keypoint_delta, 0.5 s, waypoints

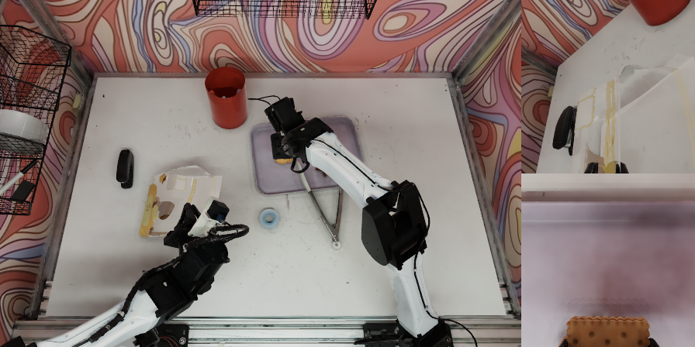R 73 858 446, -3 91 42, 99 -2 12, 44. L -163 766 240, -20 32 92, 74 67 -7, 12. Camera 906, 0 92 39, 100 0 0

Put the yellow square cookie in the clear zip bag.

R486458432422473449379486518 L500500500491492501509508499
